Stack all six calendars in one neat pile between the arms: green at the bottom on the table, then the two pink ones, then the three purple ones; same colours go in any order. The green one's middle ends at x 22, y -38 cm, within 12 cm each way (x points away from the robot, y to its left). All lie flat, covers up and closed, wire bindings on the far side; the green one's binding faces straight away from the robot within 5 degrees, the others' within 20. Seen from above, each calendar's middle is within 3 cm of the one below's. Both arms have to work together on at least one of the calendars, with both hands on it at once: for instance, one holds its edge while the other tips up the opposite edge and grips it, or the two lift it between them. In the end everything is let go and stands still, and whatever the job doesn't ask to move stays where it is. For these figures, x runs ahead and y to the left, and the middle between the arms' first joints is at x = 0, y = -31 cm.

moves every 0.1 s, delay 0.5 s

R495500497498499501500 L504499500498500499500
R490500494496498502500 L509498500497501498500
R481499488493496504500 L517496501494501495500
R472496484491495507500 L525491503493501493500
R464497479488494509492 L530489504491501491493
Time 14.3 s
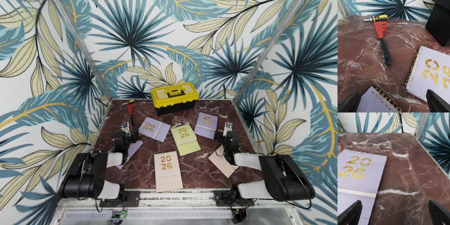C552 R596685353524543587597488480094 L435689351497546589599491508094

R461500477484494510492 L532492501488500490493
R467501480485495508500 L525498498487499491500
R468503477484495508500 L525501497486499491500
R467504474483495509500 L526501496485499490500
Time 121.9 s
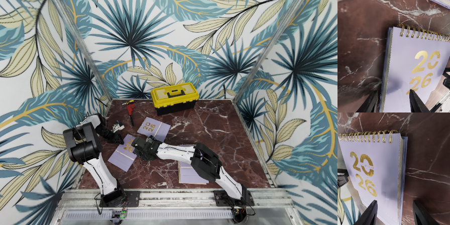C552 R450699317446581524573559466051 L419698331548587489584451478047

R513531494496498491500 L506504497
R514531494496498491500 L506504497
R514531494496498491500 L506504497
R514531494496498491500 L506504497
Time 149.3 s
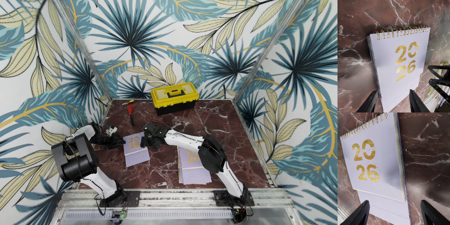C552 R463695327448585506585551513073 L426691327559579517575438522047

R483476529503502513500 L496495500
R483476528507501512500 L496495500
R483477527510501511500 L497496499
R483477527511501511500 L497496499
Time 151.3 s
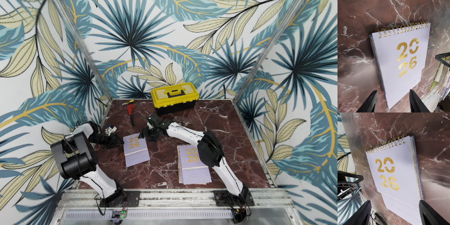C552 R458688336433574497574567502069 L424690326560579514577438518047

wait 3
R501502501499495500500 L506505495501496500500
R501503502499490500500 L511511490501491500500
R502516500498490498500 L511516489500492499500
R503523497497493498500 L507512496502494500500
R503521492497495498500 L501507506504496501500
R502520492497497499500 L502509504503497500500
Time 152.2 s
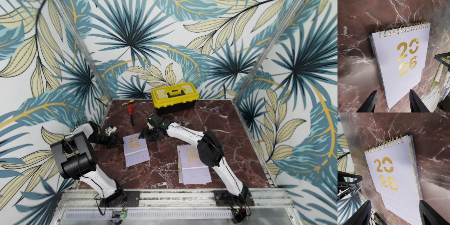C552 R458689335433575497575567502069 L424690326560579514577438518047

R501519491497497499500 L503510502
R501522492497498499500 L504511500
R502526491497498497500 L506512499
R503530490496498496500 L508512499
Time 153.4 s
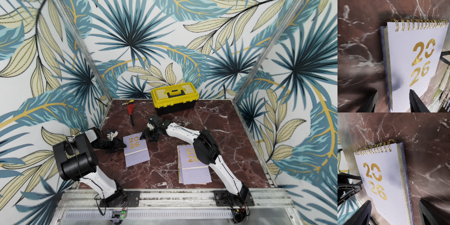C552 R458696338433573491573568507068 L426699324558579519575439524046

R506533482494500491500 L506507495
R506533482494500491500 L506507494
R506533482494500491500 L506507494
R506533482494500490500 L506507494
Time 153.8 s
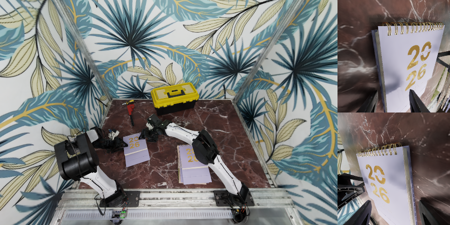C552 R456696338432572492572569508068 L428699325560578520574437525046

R506533482494499490500 L506507494
R506533482494499491500 L506507494
R502525481495498493500 L508504495499502500500
R497517481495497496500 L510502495500502498500
R492504480497496499500 L512497496500502497500
R487491480498495502500 L513493496501501495500
R493499480497496499500 L513491497501502496500
R500507481495497496500 L513488498501502497500
R511502484496498496500 L524487502502504497500
R522496487497499495500 L535486507502506498500
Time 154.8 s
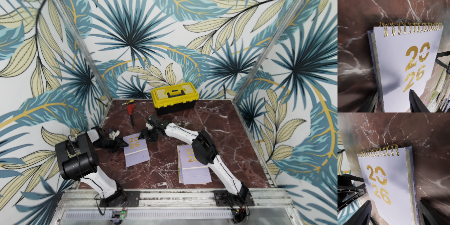C552 R455696338431572492572569508068 L429699326560577520573437525046

R535497490497500493494 L547485513503508498500
R541498494497500493494 L553485518503508498500
R531497494498499495500 L543485517504505497500
R530495494500499496500 L543487518503504497500
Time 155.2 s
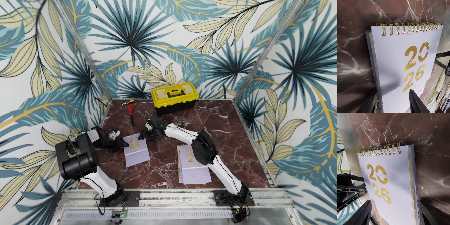C552 R455696338431572492572569508068 L429699326560577520573437525046

R532496495500499496500 L544487519503504497500
R528495494500499497500 L541488518504504497500
R530495498500500496494 L544490519504505497500
R532495498500500496494 L546493519502505497500
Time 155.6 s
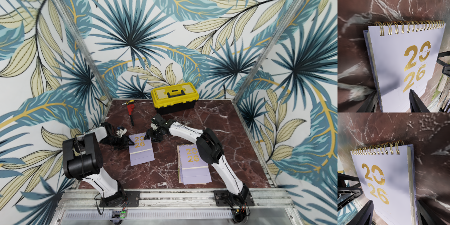C552 R464697338436576492576565505062 L438698328559580514577440519046

R527495497500499497500 L542494516502505497500
R530493498501499497500 L546495517502506497500
R531493498501499497500 L547494516502506497500
R527493497501499497500 L543494515502505497500
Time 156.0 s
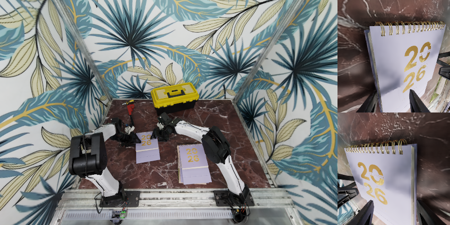C552 R477698340439579493579561504060 L450697332557582509580442514047

R530494499501500497493 L546495515502506497500
R531495500501500497493 L548496515502506497500
R525494498 L542496514502505497500
R521493498501499498500 L540495512502505496500
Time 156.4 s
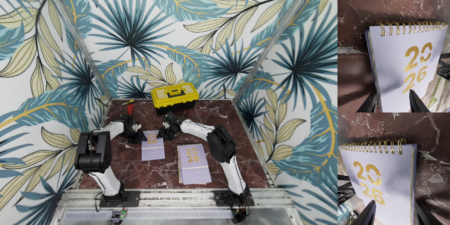C552 R487698342443582495582557502056 L460698336555583505583445509047

R518494497501498498500 L536495511502504496500
R517501495499499496500 L522500506501503499500
R518507494498500494500 L510504500500501502500
R512507492497499495500 L504503497
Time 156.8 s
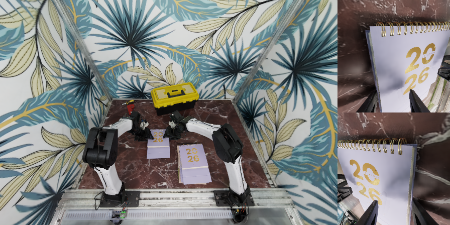C552 R497699344446584496584554501049 L469698340553585502585447505047

R517509490497500495500 L497505496
R521511489496500494500 L493506496499500502500
R521511488495500494500 L492506496
R520514488494501493500 L494508495
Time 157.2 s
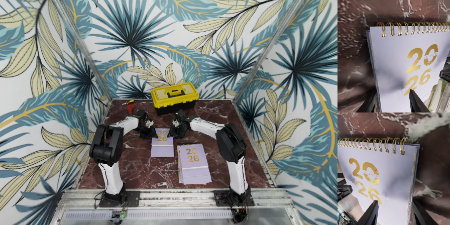C552 R504699345448585498585552500049 L476699343551586499586449502047

R520518487494501492500 L496510495
R518518487494501491500 L499511494
R517519487494502491500 L500511494
R514519487494502491500 L503511493
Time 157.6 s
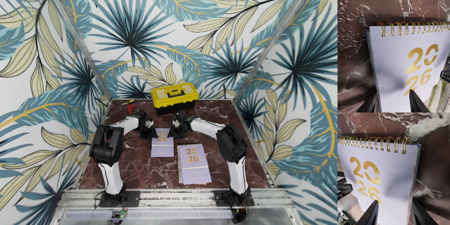C552 R504699345447585498585553502049 L476699343551586499586449502047

R512519487494502491500 L505511493
R510518487494502490500 L506511493
R509518488493502490500 L508510493
R510517489494502490500 L507510494
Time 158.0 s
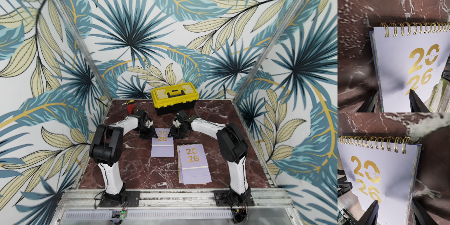C552 R504699345446584498584554503048 L475699343551586499586449502047

R510517490494502491500 L507510493
R510517489494502491500 L504510493
R510517489494502491500 L504510493
R510517489494502491500 L504510493
R510517489494502491500 L504510493
R510517490494502491500 L504510493
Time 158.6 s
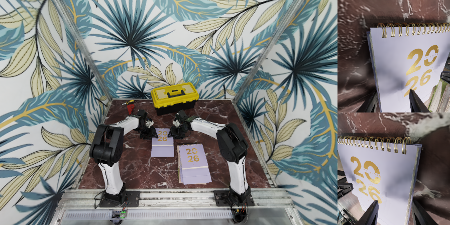C552 R504699345446584498584554502048 L476699343551586500586449502047

R510517489494502491500 L504510493
R504515491495501494500 L508508494499501499500
R499514491497500497500 L512507494499502497500
R494509492498499500500 L516504495500503494500
R489505493498498502500 L520501496500504492500
R486502493499497504500 L522498496501504491500
R484499494499497505500 L524495496501504490500
R483492496500497505500 L525489498502504489500
R482486498501497506500 L525483500503504489500
R481471499502497506500 L525469502504504489500
R480455501503497507500 L526456503506504489500
R480438501504497508500 L525439503506504489500
R479423500504497509500 L524426502506504489500
R479431498504496510500 L523436500505504489500
R480421496505496511500 L523436496504504490500
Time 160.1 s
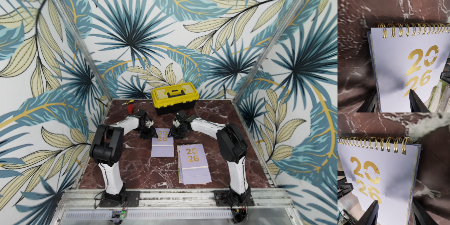C552 R504699345447584498584553502048 L476699343551586500586449503047

R480432493504496511500 L522456492502504490500
R480423492504496511500 L522447491502504490500
R480433493504496512500 L522456492502504490500
R490431484504496512500 L530450485503504490500
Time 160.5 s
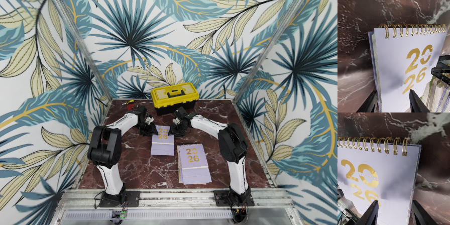C552 R505693347450586497586550501049 L477688345552586501586448501047

R500432474503497512500 L539447477503505489500
R510436466503498512500 L548454468502506489500
R515442465505498513500 L552461465502506489500
R511453470505498514500 L547472468502505489500
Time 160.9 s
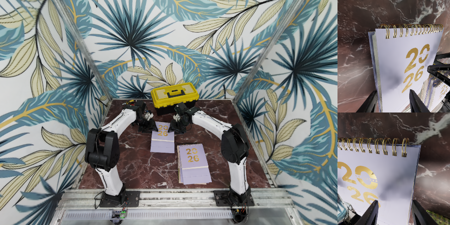C552 R505683347451587497587549500049 L477678345552585501585448501047

R509461471505498514500 L546481468501504489500
R510466472505497515500 L546484470502504489500
R508467476506497515500 L544484474503504489500
R509465477507497516500 L546481475504503489500
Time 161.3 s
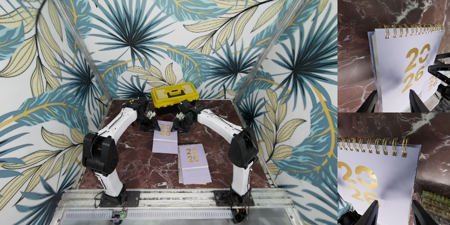C552 R511673341451587497587549499049 L483669340553585500585447499047

R510465477508497516500 L546481476505503489500
R507468478507497515500 L543481478505503489500
R508469477507497515500 L544482477505503489500
R509471476507497515500 L545483477506502488500
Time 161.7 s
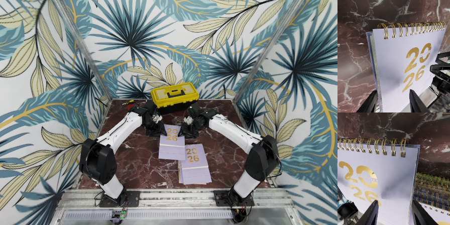C552 R521670331451587497587549496049 L494667330554584496584446497047

R509474476506497514500 L544483479506502488500
R510476475506496514500 L545484479506501488500
R511480473505495514500 L546484480506500488500
R509483472504494514500 L545484482507500487500
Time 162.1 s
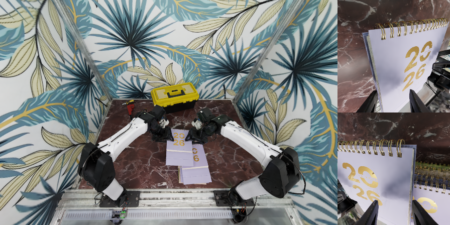C552 R531668324449586500586551494049 L503666322555583494583444495047

R510490471503494513500 L545489482507500487500
R509495471503494513500 L545493484507499486500
R504495476502494513500 L539491490508499486500
R497496482502494512500 L533494496507499487500
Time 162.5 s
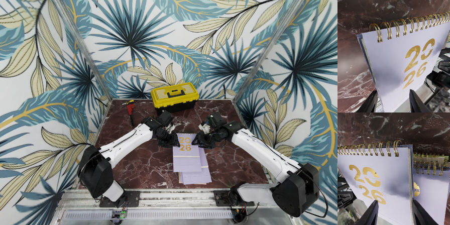C552 R540668317447585504585553494049 L512667314556583492583444494047

R492497489503494512500 L528496503507499487500
R491501491501492509500 L520501504507495490500
R491501495501491508500 L515504503506493493500
R492499498501490506500 L511504502505492495500
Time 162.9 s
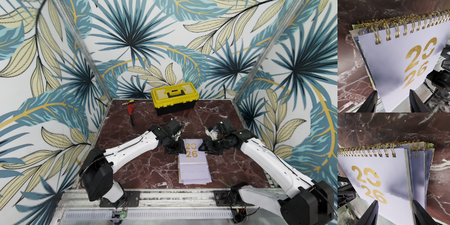C552 R548670311446584504584555494049 L520671307556582491582444494047

R493498499500492505500 L511496504505493495500
R496495498501494504500 L506494503505495496500
R500496498501496502500 L502494503505497497500
R502497497500498501500 L500494502505498498500
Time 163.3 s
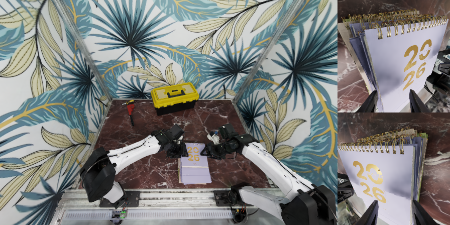C552 R551675306444583501583556495049 L523676304557582493582443496047

R503497497500499499500 L497495501504498499500
R504498496 L494496501504498500500
R506498496499500498500 L492496500503498500500
R507498496 L491497498503498501500
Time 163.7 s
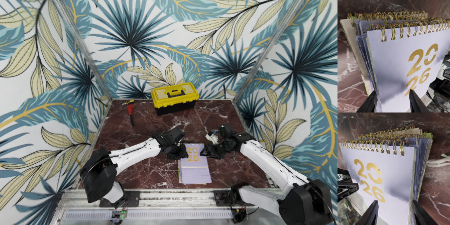C552 R551676307443582498582557499049 L523678304556583496583444501047

R505497495 L493496498503498500500
R503496495 L496495499503499499500
R501496495 L498495499503499499500
R501496496 L498494500503499498500
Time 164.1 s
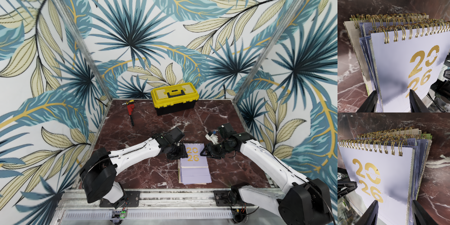C552 R551677307443582498582557501049 L523679304555583497583445501047

R501496496 L499494500503499498500
R501495496 L499494500503499498500
R500495497 L500494501503499498500
R500495498 L501496501
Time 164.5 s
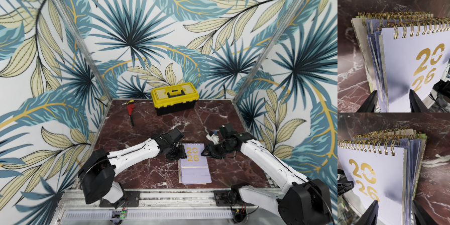C552 R553677307445583497583555500049 L521679303554584497584446502047

R499495500 L502499501
R499495501
R499495502
R499496502
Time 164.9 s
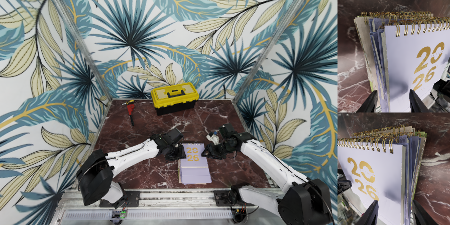C552 R553677306445583496583555500049 L520678303554584498584446502047

R499498502
hold
hold
hold
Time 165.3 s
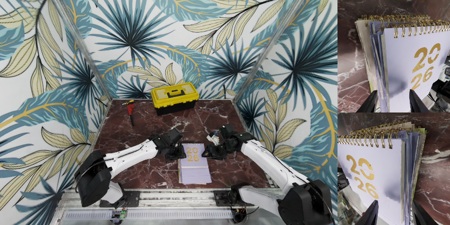C552 R553677305445583496584555499049 L520678304555584500584445502047

R504498501 L495497500
R509496501 L490494500
R511491501 L488490500
R510488498 L487487499
R510483496 L485483499
R511480494 L484478498
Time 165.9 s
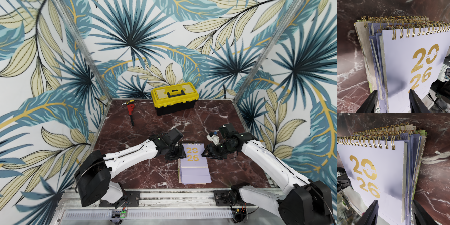C552 R553676306445583497583555500049 L521678304555583501583445502047

R514472494 L482467498
R517467492498498500500 L481458499
R516468491497498500500 L481458498
R515474489495497501500 L481464496
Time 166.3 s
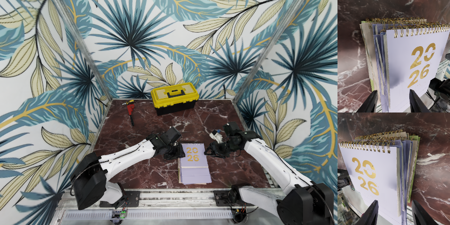C552 R556674307445584499584555500049 L519675304556583502583444502047

R508487487494497501500 L486480494498503501500
R503497488493497501500 L491490494498503501500
R499503489494497501500 L495495495498503501500
R498503493495498501500 L498495497
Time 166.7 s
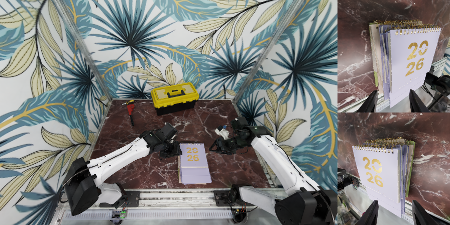C552 R562663310445584503584555501049 L513666304556583503583444502047

R498503496496499501500 L499494499
R498503497496500501500 L500494500
R498502498497500501500 L500494501
R498501498 L501496500
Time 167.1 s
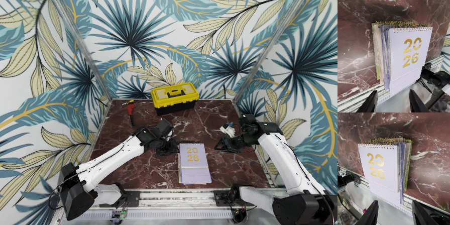C552 R566657308446584502584554502049 L509661304555583502583445502047

R498501499
R499501499
hold
hold
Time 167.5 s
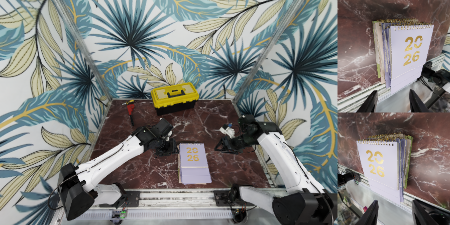C552 R566658307446584499584554501049 L509660303555584501584445501047

hold
hold
hold
hold
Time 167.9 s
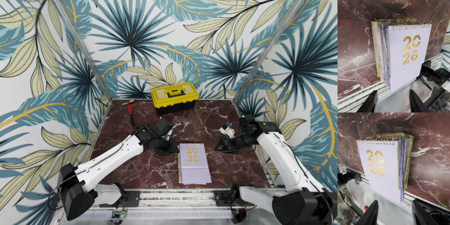C552 R566658307445583498583555501049 L509659303555583500583445501047

hold
hold
hold
hold
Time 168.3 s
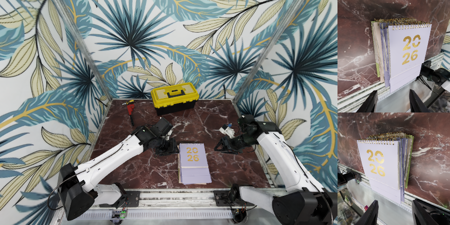C552 R565658307445583498583555501049 L509659303555583500583445501047

hold
hold
hold
hold
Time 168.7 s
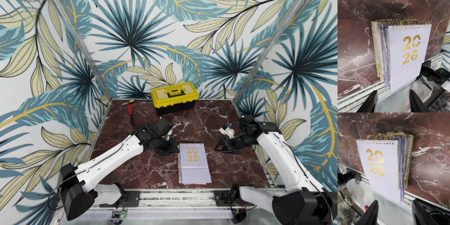C552 R565658307445583498583555500049 L509659303555583500583445501047

done
